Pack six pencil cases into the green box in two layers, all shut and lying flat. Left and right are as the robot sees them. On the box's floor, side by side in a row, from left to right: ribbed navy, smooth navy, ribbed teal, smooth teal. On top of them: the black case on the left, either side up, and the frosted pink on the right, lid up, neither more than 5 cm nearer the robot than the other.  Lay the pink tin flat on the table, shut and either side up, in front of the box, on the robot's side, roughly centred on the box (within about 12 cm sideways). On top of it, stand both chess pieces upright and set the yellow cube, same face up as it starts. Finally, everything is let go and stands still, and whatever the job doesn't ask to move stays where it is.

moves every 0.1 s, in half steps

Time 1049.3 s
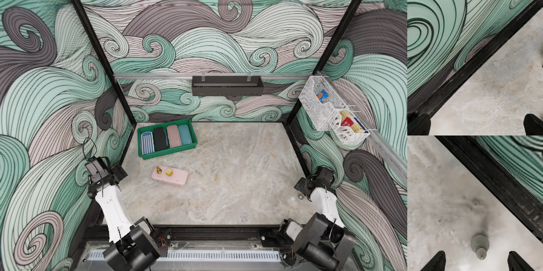C549 R633705331533587535571502429060 L390677339450573546570504571093

R505510497
R500506497
R500504497
R498506496
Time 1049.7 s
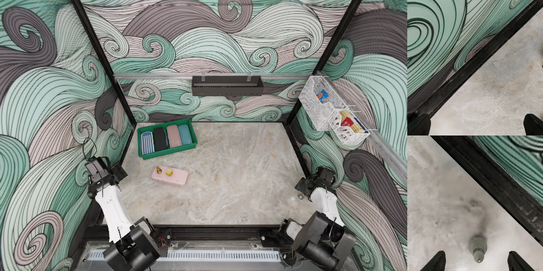C549 R634706331534587535571501429060 L390677339450573546570504571093

R498506496
R498502496
hold
R502494501
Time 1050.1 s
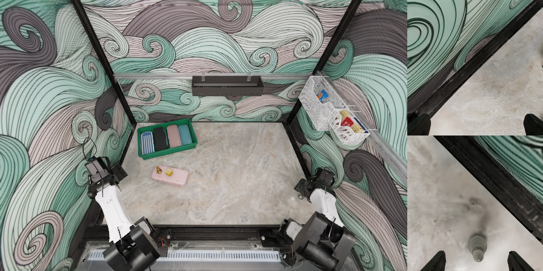C549 R633706330534587536571501430060 L390677339450573546570504571093

R502496501
hold
hold
hold
R500514497
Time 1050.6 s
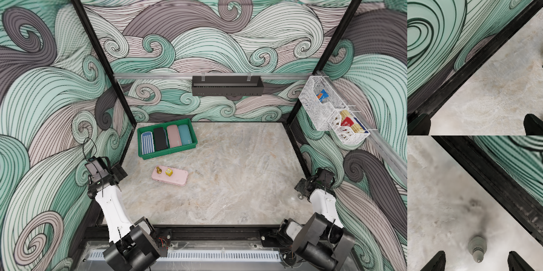C549 R633706331535586536571501430060 L390677339450573546570504571093

R501528496
R501542496
R502548501
R503532505
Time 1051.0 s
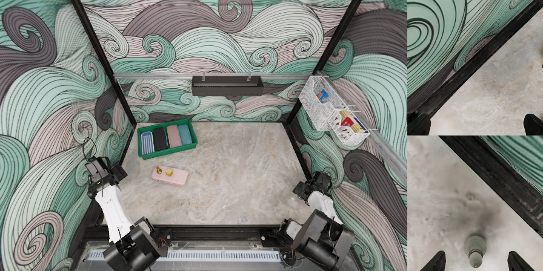C549 R633713329534587535571501429060 L390677339450573546570504571093

R505528509
R507522511
R504528508
R502522507
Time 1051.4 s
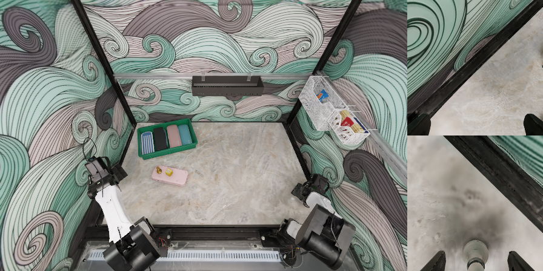C549 R633717329534587535571501429060 L390677339450573546570504571093

R502516507
R502514504
R499518502
R496522499
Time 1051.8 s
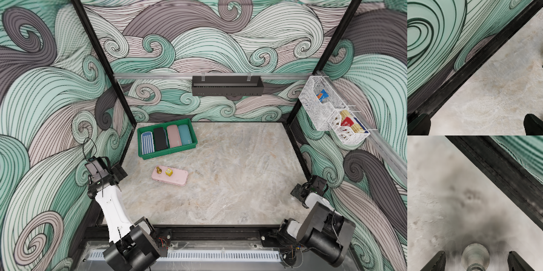C549 R633719329535586536571501429060 L390677339450573546570504571093

R497522500
R499516502
R500510503
R500506503
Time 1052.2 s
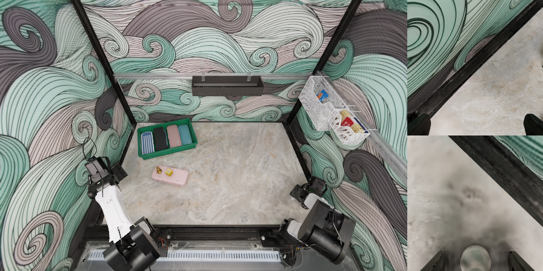C549 R633721329535586537571501429060 L390677339450573546570504571093

R497506500
R496506499
R497508498
R497506498
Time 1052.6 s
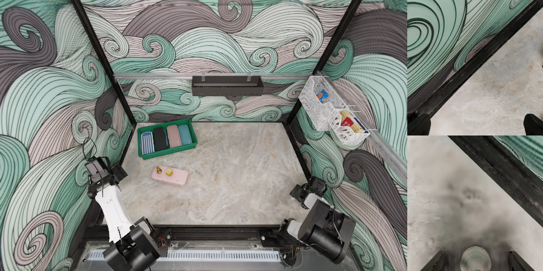C549 R633721329536586537571501429060 L390677339450573546570504571093

R497506498
R497506498
R497506498
R495506496
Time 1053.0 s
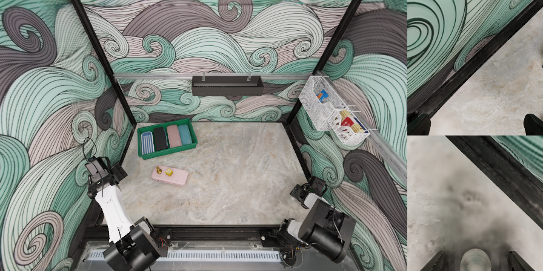C549 R634721330536586537571501429060 L390677339450573546570504571093

R494504495
R494504495
R494506495
R494506495496500502460
R494504495498500503460
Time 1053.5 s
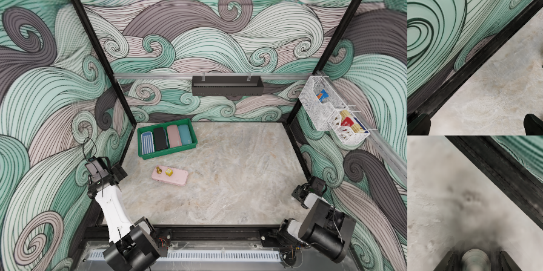C549 R634721330536586537571501429035 L390677339450573546570504571093

R494504495498500503460
R495504493498500503474
R497504495498500503474
R495504493498500503474
R497472498499500502490
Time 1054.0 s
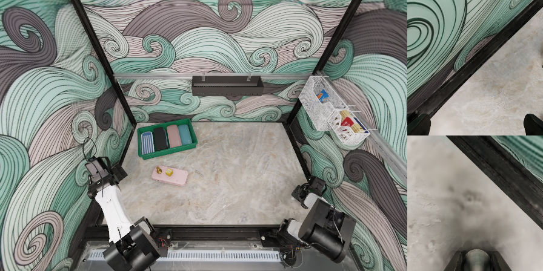C549 R633721329536586537571501429027 L390677339450573546570504571093

R500438500500500500490
R479404514504494498490
R463378534508488493490
R443396544508482493490
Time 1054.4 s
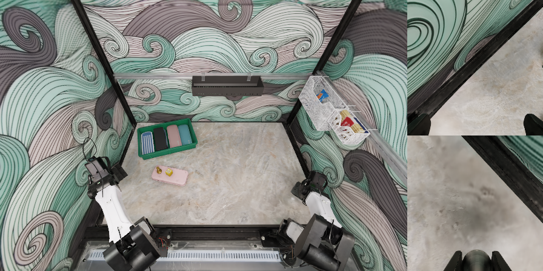C549 R627710332531587539576502435027 L390677339450573546570504571093

R435428538505484497490
R435454528502488497490
R464464523505496494490
R469456534512496491490
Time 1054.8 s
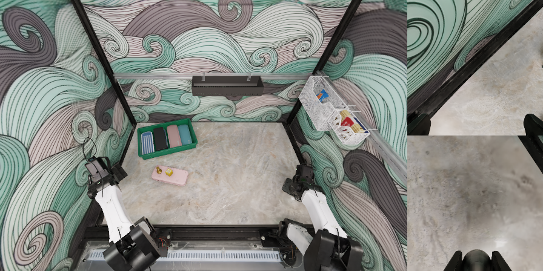C549 R614707334523590537583501445027 L390677339450573546570504571093

R463452547516494490490
R447450558519488489490
R467452553520494490490
R468456551519496492490
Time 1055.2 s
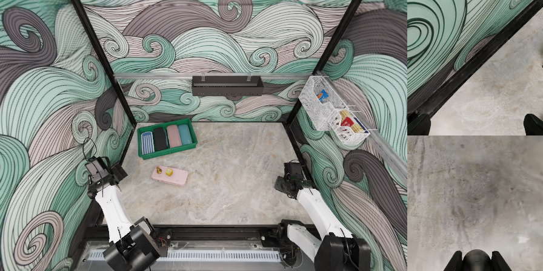C549 R605705337520590539589501454027 L390677339450573546570504571093

R458458554519494492490
R438456560519486492490
R457458555519494495490
R458458554521496496490
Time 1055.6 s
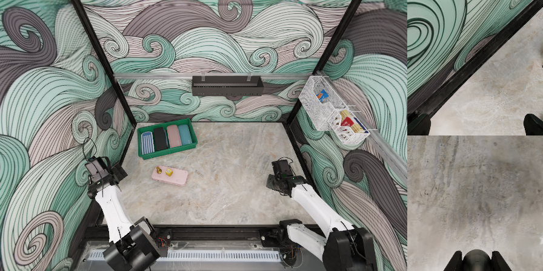C549 R595704340517590540593499463027 L390677339450573546570504571093

R450458555521494496490
R430458557522486497490
R450458555521492499490
R450458555523494500490
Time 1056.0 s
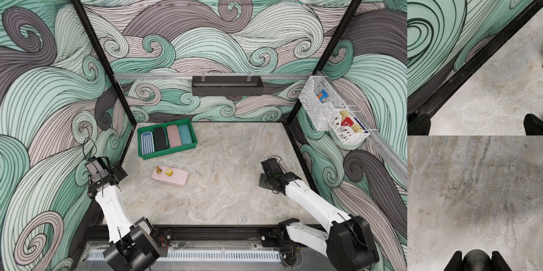C549 R585703343513590541596499472027 L390677339450573546570504571093

R440456557523490500490
R419456558523484500490
R440456554524490501490
R439456552523492503490
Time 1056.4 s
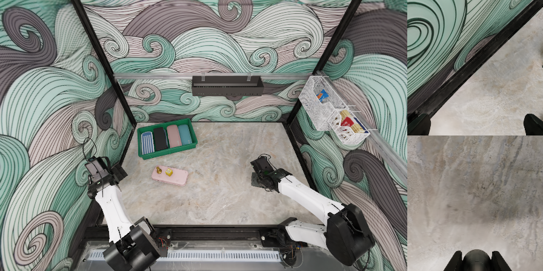C549 R575703345509590542598498483027 L390677339450573546570504571093

R431456553525490504490
R411456555522484504490
R432458551523490506490
R432456551523490506490
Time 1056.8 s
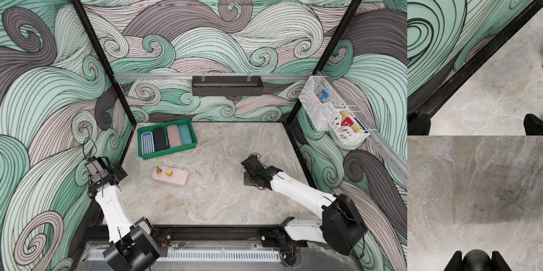C549 R565702347505590543600498493027 L390677339450573546570504571093

R423456549523488506490
R405456550522482507490
R425458548522488507490
R426458546521488509490
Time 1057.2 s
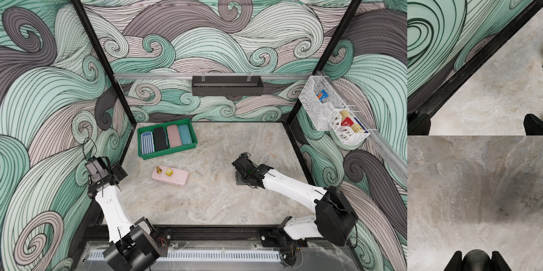C549 R554701349501590544600498503027 L390677339450573546570504571093

R417458544521484509490
R399458545521480509490
R418460543521484509490
R417460542520484510490
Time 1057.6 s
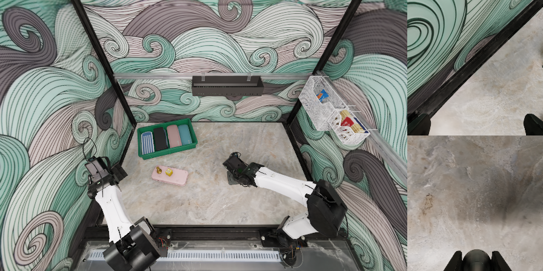C549 R544700350496590544599498512027 L390677339450573546570504571093

R411458542520482510490
R391456542520476510490
R412460538517480511490
R412460538517480511490
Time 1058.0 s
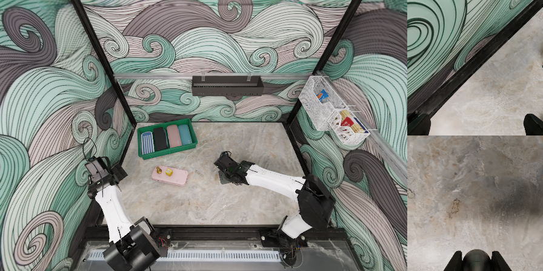C549 R533699352492589544598498522027 L390677339450573546570504571093

R408460537517478511490
R388460537517474511490
R410464531514478511490
R411464529514478511490
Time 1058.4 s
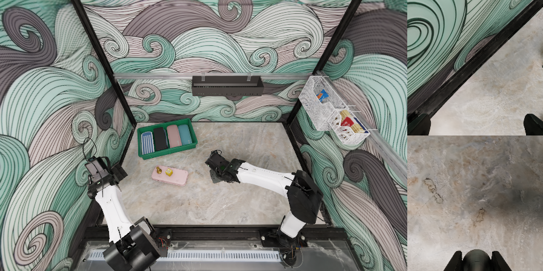C549 R522698353486589544595499532027 L390677339450573546570504571093

R407464531514478511490
R389462532514472511490
R411466527513478510490
R415466525513478510490
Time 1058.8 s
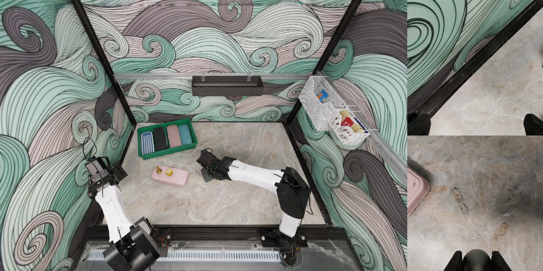C549 R510697355480588542590500543027 L390677339450573546570504571093

R410466524511476509490
R391466526513472510490
R382468524513470510490
R386474523511470509490
